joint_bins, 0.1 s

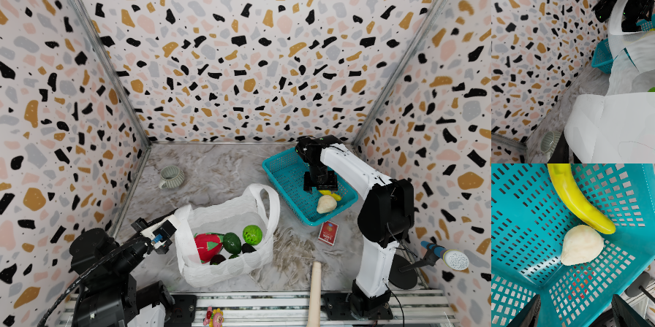R joints 18 116 102 -85 19 32, 354 -245 136, -3 -35 -93, -21 -91 35, 70. L joints 24 19 38 -37 55 51, 185 235 302, 83 -54 -17, -52 -62 -59, 6. Camera -54 60 794, 64 -2 -77, -1 -100 1

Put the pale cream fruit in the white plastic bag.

127 128 126 130 128 127 172 128 128 128 128 128 128 0
